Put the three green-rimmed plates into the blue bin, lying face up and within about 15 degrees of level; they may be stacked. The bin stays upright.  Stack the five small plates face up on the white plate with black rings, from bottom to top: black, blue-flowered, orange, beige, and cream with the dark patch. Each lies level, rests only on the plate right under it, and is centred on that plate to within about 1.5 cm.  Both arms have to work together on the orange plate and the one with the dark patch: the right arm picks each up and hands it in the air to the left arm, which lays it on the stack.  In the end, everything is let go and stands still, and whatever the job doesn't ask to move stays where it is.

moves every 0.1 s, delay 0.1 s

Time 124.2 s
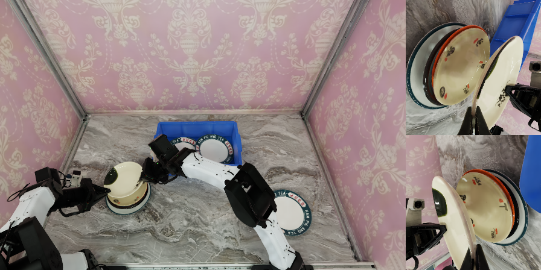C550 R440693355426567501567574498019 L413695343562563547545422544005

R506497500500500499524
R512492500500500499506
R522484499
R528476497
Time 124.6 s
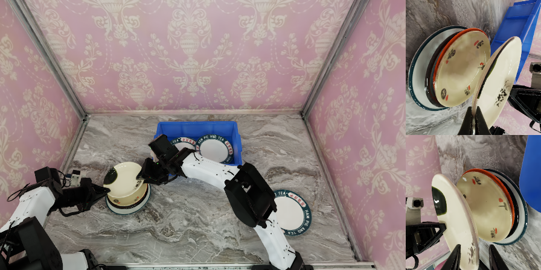C550 R442693354427568499568573498034 L413695344561563547546423544005

R531470499
R523474501
R520481499
R518489496
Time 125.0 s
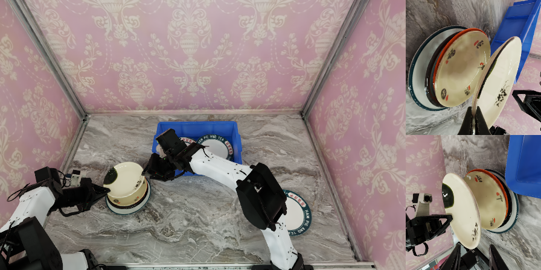C550 R447685355425567501566575499034 L413695344561563547546423544005

R519492495
R518489497
R517487498
R515488498
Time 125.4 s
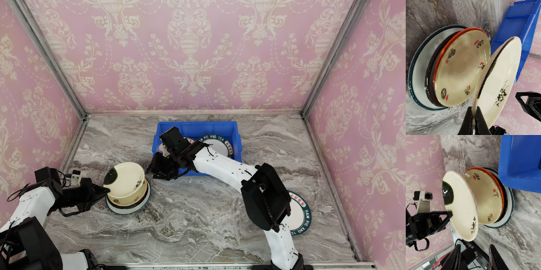C550 R451683355426567500567574498034 L413695343562563547546423544005

R515490497
R514491497
R514491497
R512492498
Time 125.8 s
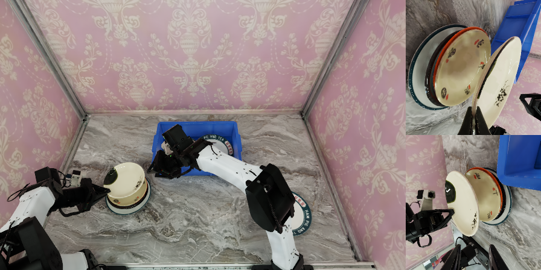C550 R452681355426567500567574498034 L413695343562563547546423544005

R510494498
R508495497
R507496497
R507496497
R507496497
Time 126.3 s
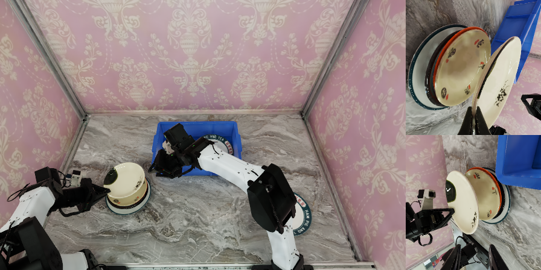C550 R453681355426567500567574498034 L413695343562563547546423544005

R506496498
R504497500
R502499500
hold
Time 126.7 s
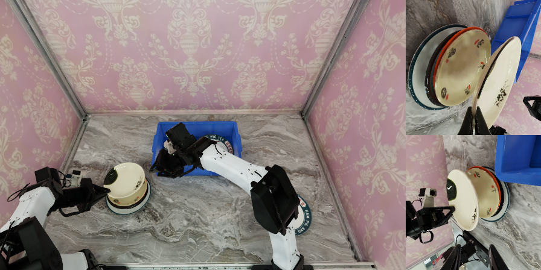C550 R455679354426567500567574499034 L413695343562563547546423544005

hold
hold
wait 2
L499510501501501501496
L498521502502501503496
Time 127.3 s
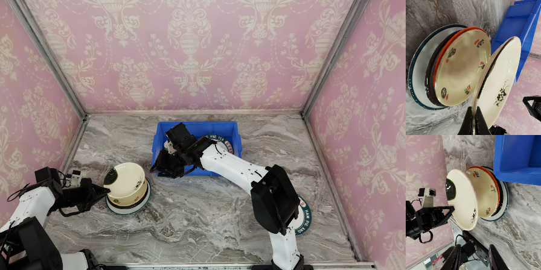C550 R455679354426568500568574498034 L413695343562563547546423544005

L497528502502502505496
L495530504503502506496
L493525507503501507496
L492522508503501507496
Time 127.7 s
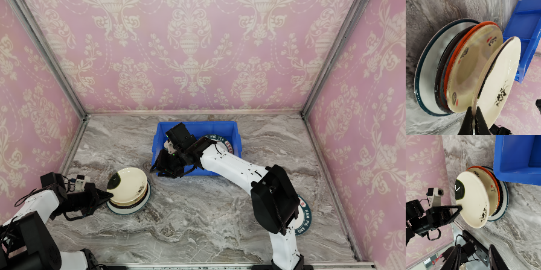C550 R455679354426568500568574498034 L414704342562564546547423543005

L493516507503500506496
L493513506502500505496
L494509504501500505496
L494507504500500504496
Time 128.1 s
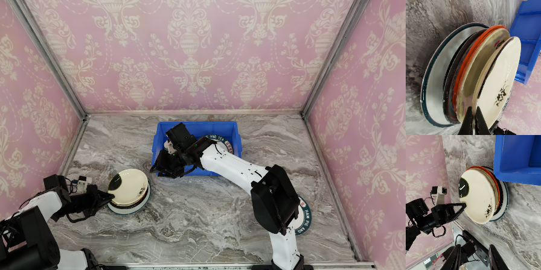C550 R455679354426568500568574498034 L414706343561563547549423541005

L496504503500500504514
L497502503500499504510
L495499502500499504517
L493496501499499504508
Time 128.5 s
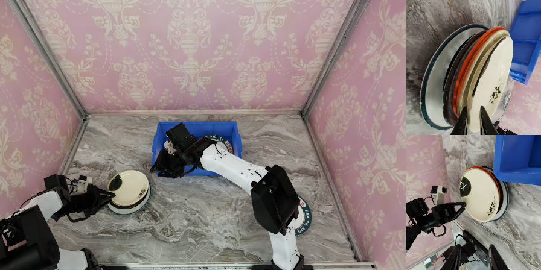C550 R455679354426568500568574498034 L414706344561563547549423540020

L486493495499499504510
L481490491499499504505
L483482488499500504500
L491476485499502504500
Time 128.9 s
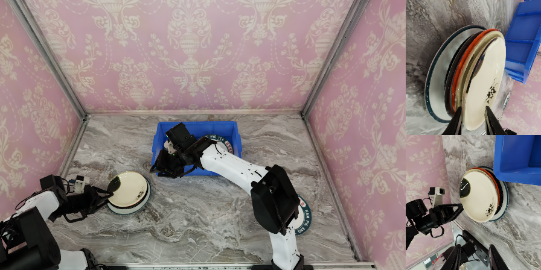C550 R455679354426568500568574498034 L411704342561563548549423541027

L511474486499504503500
L525476487498505503500
L533480487497504502500
L537486489495502500500
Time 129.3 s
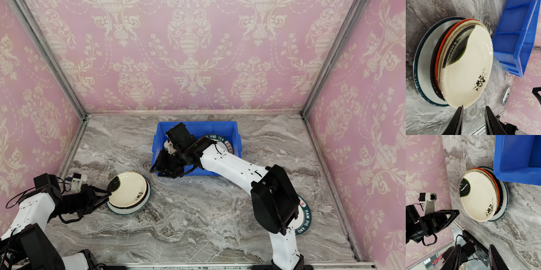C550 R455679354426568500568574498034 L420693338563563546554422532027

L536493490494500500500
L537498492493498501500
L520502498494496502500
R511501502500503500500 L518502504496494503500
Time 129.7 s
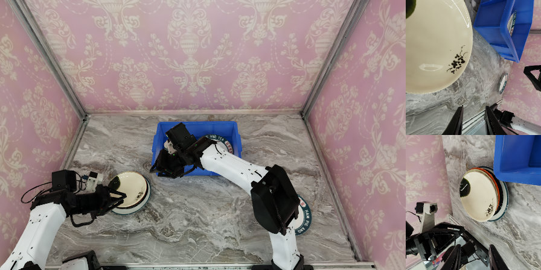C550 R455679354426568500568574498034 L433690333568562538555421529027

R521501504501506501500 L520502507496494503500
R530499505501509501500 L531502505497497504500
R522490508503508503500 L518500509500494504500
R524484512505509504500 L517500513501492504500
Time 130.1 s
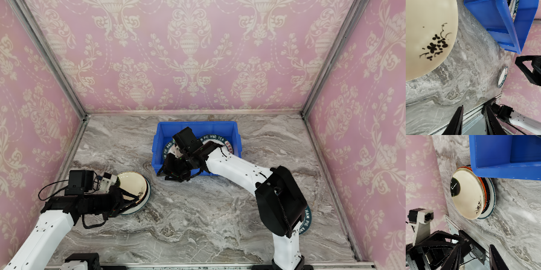C550 R463682354427569503568573493034 L445689331570563533556423531027

R530486512505511504500 L521500514501492504500
R542492512503514502500 L532499512502495503500
R532492512503512502500 L521498515503493503500
R530491513504512502500 L520498518503492502500
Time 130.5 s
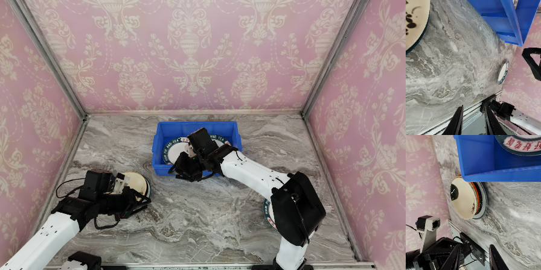C550 R474681355427568511566574487034 L455689329571564528558423529027

R532493513504512503500 L524498519503492502500
R541496511503514502500 L534498517504495502500
R533494512503512502500 L525495519505493501500
R531492513504511502500 L526490523507492500500
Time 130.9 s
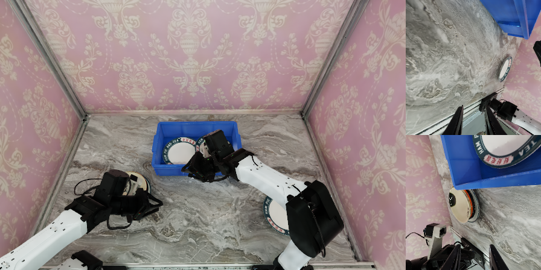C550 R486681357428566520563575480034 L464693327570568522561427531027

R533493512504511502500 L531485525509493499500
R541497510503513501500 L540485523509496498500
R533496510502511501500 L531483525509495498500
R531494510503510502500 L532482526510494497500
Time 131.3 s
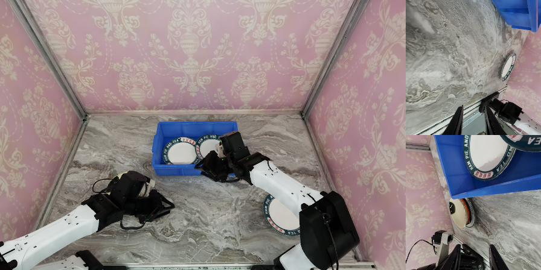C550 R498680359430565529560576475034 L475694327570568520562427529027

R534496510503511502500 L537482525510495496500
R542498508502512501500 L545484522509496496500
R532496508502509501500 L535484522509495496500
R530495507502508502500 L536482524509495495500
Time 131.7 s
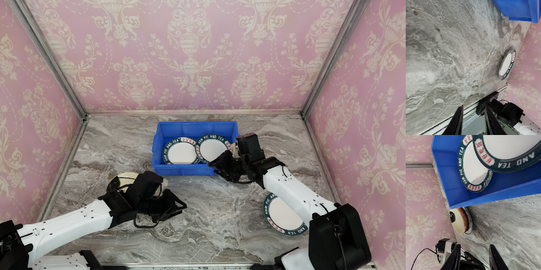C550 R509680362433564538556577469034 L485694327571569518564428526027

R533498505501508502500 L539482524509495495500
R540500504501509502500 L548484522508497495500
R531498505502507501500 L538485520508496495500
R529498503502506501500 L538485521508496494500
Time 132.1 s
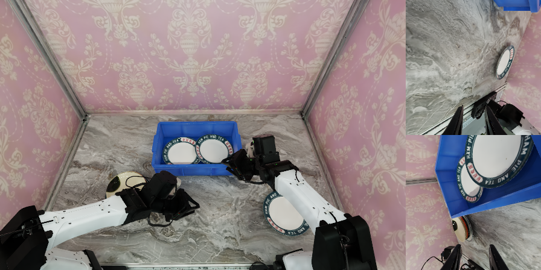C550 R522680364437562547550578464034 L496695327572568516564427523027

R532499503501506500500 L540486520508497494500
R539500503501508501500 L549487519508498494500
R531500503501506500500 L540486519508497494500
R530501500500505500500 L539486519508497494500
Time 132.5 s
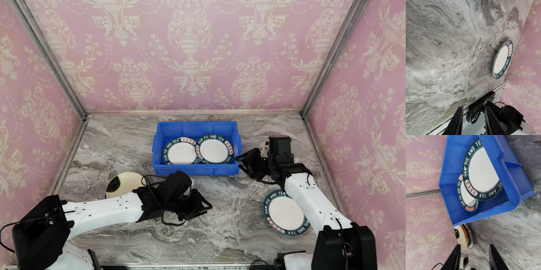C550 R533679366441561554546579460034 L506696327573567513564426520027

R532502501500505501500 L542487519508497494500
R540502501500507501500 L550489518508499494500
R531502500500505501500 L541489517507498494500
R528501499500504501500 L539490517507498494500
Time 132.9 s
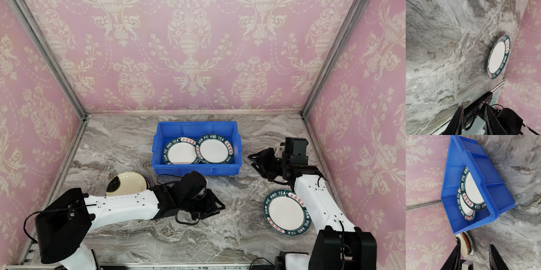C550 R545679368446560559541580456034 L517697327575566510564425517027

R530501500500504501500 L542490517507498494500
R537501501500506501500 L551491516507500493500
R529502501499505501500 L541491515507499494500
R528502502499504501500 L540492514506499494500
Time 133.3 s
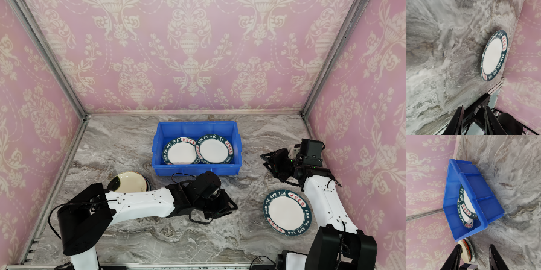C550 R557679368451559564537581454034 L529699328576565507564424513027

R531502504499504501500 L542492514506499493500
R537501506499505502500 L549493513506500493500
R531498506500505501500 L540495511506500494500
R524496506501503501500 L533493511505499494500
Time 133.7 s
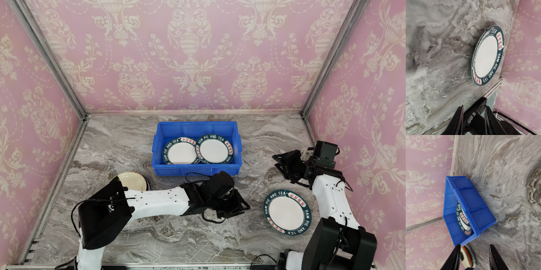C550 R568681369456559567532581450034 L540700328577563505562423510027

R519496505501502501500 L526491512505499495500
R520496506501502501500 L525490513506498495500
R519497506 L523492511505498495500
R515497505500501501500 L519495510505498496500
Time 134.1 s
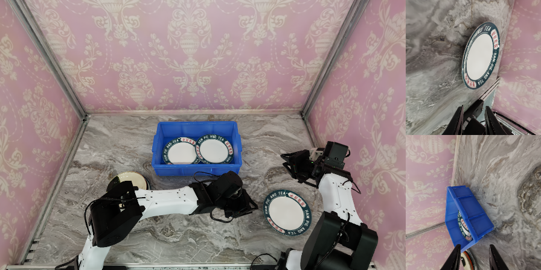C550 R574680370459559570530581450034 L545700328579561504561421508027

R512497505 L517496510505498497500
R510497504500501501500 L516495511505498497500
R510497504 L516493511505498497500
R510498504 L515494510505498497500
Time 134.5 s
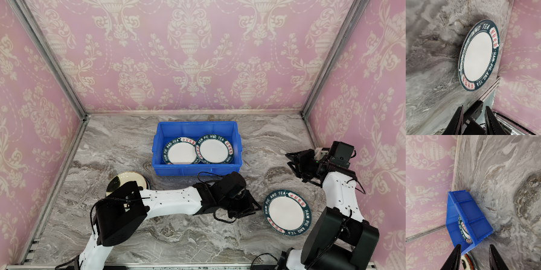C550 R576680370460558570529581449034 L547700328579561503561421508027

R511498505500501501500 L515495510505498497500
R508498504 L513496510505497497500
R504498503 L511495510504497497500
R502497504 L509494511504497497500
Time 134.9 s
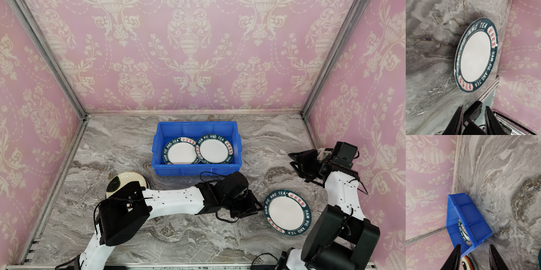C550 R579680370461558571529581449034 L548701328579561502561421507027

R502497504 L509494511505496497500
R502497504 L509494511505496497500
R502497504 L509494512505496497500
R502498503 L508494511504496497500
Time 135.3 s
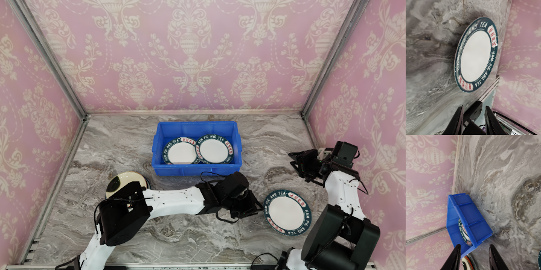C550 R579680371460558571528581449034 L549701329580560503560420507027

L507494509504497497500
L504495507503498498500
L503496504
L502498502
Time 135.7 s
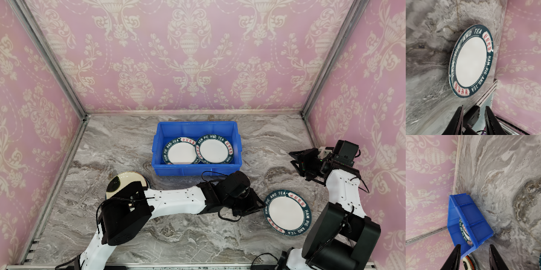C550 R579680371460558571528581449034 L551699331581559507559419506027

hold
hold
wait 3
L501514500501500498500
L503528502501500497500
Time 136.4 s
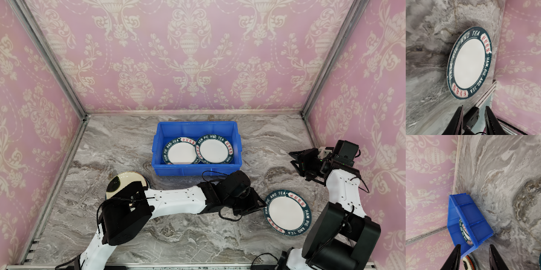C550 R579680371460558571528581449034 L552699331582557507557418505027

L503539501
L499547498499500502500
L500540498498500503500
L503529498499500502500
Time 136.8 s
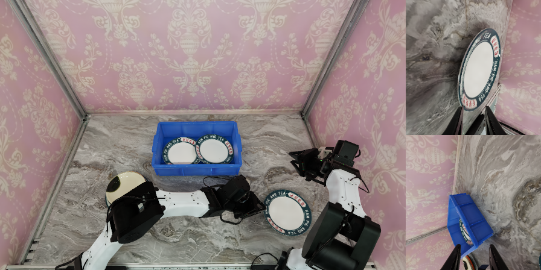C550 R579680371460558571528581449034 L553711332581558507558419505027

L507519498499500502500
L511512499
L516504500
L517503500
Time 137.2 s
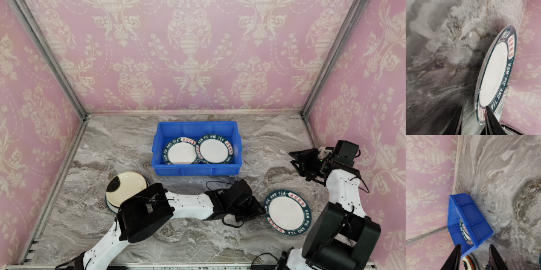C550 R579680371460558571528581449034 L557716332581558506558418504027

L515504500
L511506500498499502500
L505506499498499503500
L501504499498499502500
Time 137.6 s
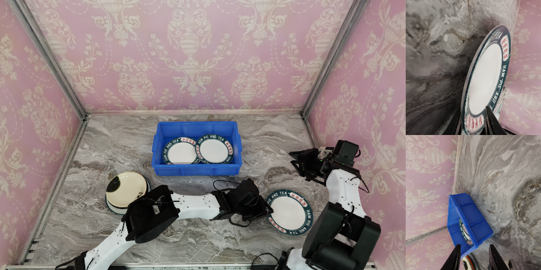C550 R579680371460558571528581449034 L562716332582557507557418503027

L497503498498499502473
L494503498498499502473
L494501498498499501490
L495500498498499502500
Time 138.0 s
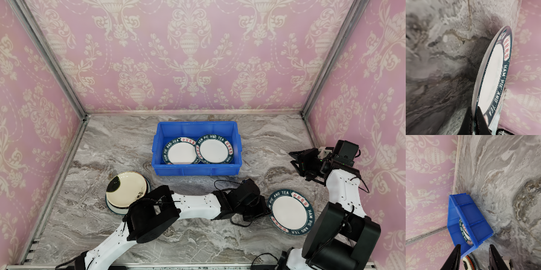C550 R579680371460558571528581449034 L562716332581558507558418503005

L494488498498499501495
L495476498498499501495
L494459498
L494442498
L481430503
L470421510499498496495
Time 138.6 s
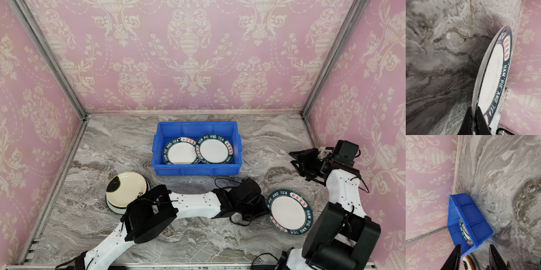C550 R579680371460558571528581449034 L558711331577563506563422506005

L475429509500499494495
L470439514500499493495
L468454515500499494495
L462465511499500496495
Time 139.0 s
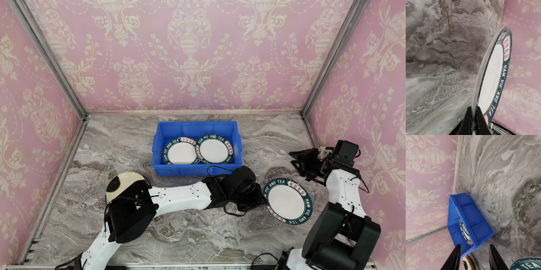C550 R579680371460558571528581449034 L550697336579561508560420508005

L460462512499500495495
L462453513500500492495
L464448513500500490495
L465448514500500489495
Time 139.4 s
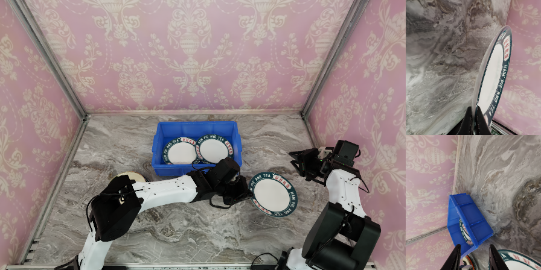C550 R579680371460558571528581449034 L538692342579560510559420511005

L464452514500501490495
L464457513500501491495
L463459514500501491495
L463461513499500491495
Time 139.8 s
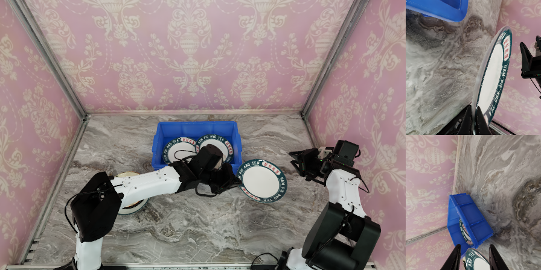C550 R579680371460558571528581449034 L529685349582557512555418514005

L464461512499501490495
L464462513499501490495
L464463514499501490495
L465465513500501491495
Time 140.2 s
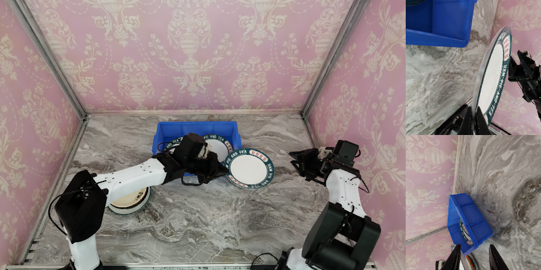C550 R579680371460558571528581449034 L516678358584552515549415519005

L465467514500501491495
L465468514499501492495
L466470514499502492495
L467471516500502493495
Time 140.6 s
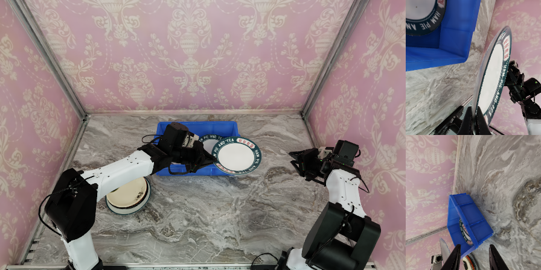C550 R579680371460558571528581449034 L507676366585550518546414523005

L469470518501502493495
L472468520502503493495
L475473523502504494495
L477483526502504496495
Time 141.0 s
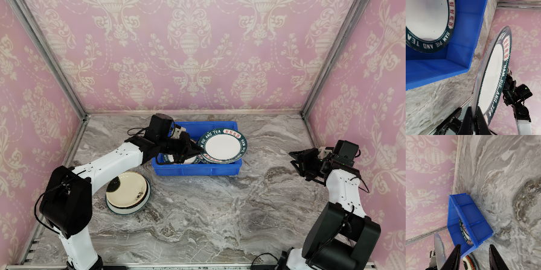C550 R579680371460558571528581449034 L496671376585547521543413524005

L480496525500505498495
L484512521499505501495
L488517516499506501495
L492515511499506501495
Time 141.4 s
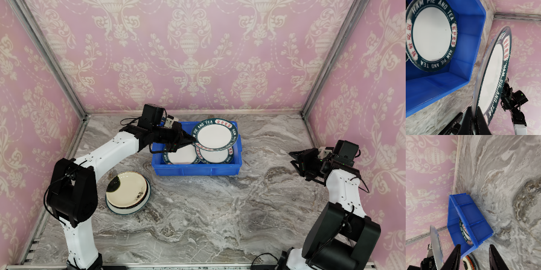C550 R579680371460558571528581449034 L490677387583551521546415524005

L494510508500506500495
L496504506501505499495
L498499503502505498495
L499498502501505498495
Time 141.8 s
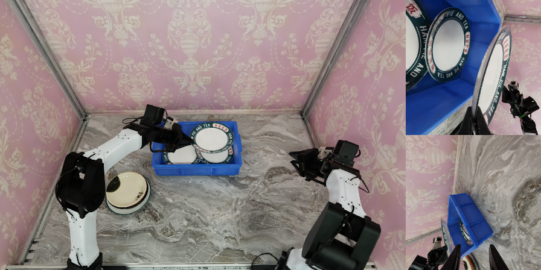C550 R579680371460558571528581449034 L488683390582554519549416524005

L500497501501504498495
L500496501501504498495
L499497500500503498495
L499497501500503498495
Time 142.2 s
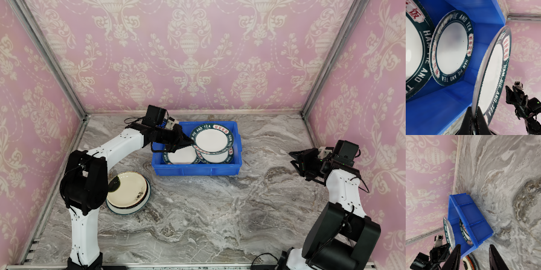C550 R579680371460558571528581449034 L489686391581555518551417522005

L498497502
L498495501500502498495
L498492500
L498490499501502497495
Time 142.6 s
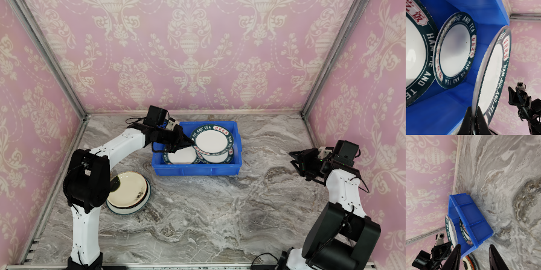C550 R579680371460558571528581449034 L488688392581556517552418522005

L498489499501502497495
L498489499500501497495
L498489499500501497495
L499489499500501497495
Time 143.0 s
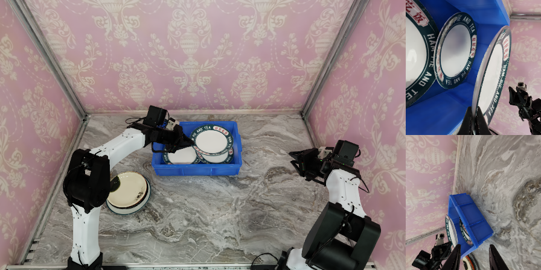C550 R579680371460558571528581449034 L488688392581556518552417522005

L500490498500502497495
L502491497500502498495
L502493497
L501495497
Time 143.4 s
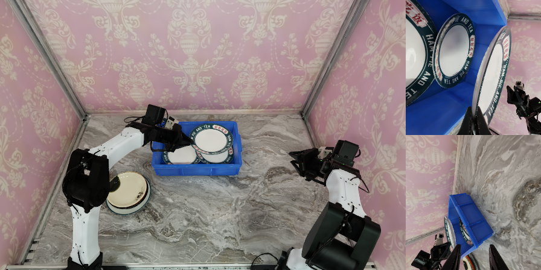C550 R579680371460558571528581449034 L488686392582554517551417521005

L501497498
L500497499
L500497499
L500497499
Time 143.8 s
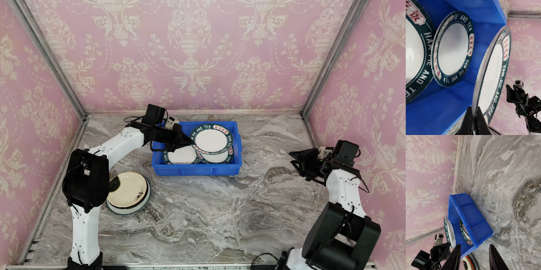C550 R579680371460558571528581449034 L488686392582554516551417521005

L500497500
L500497500
L500497500
L500497500
L500497500
L500497500
L500497500
L500497500
L500498500
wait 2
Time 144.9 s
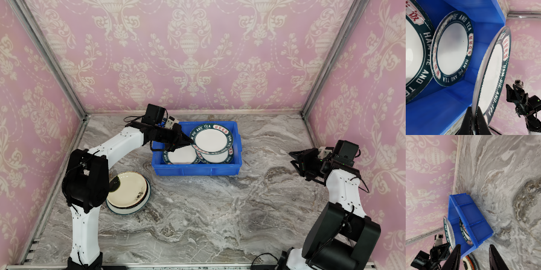C550 R579680371460558571528581449034 L488686392582554516551416521005

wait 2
L498515504501500499495
L496529508502500499495
L495538511503500498495
L501551512503499505495
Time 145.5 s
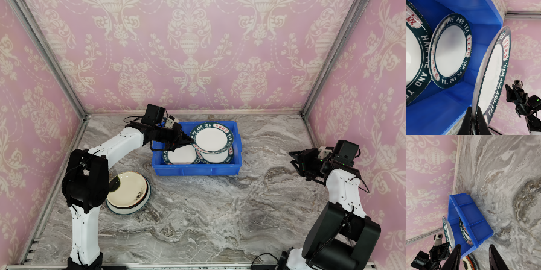C550 R579680371460558571528581449034 L487687393583552519550415517005

L508561515504498512495
L509557512502498512495
L511554511502497514495
L513546513504497514495
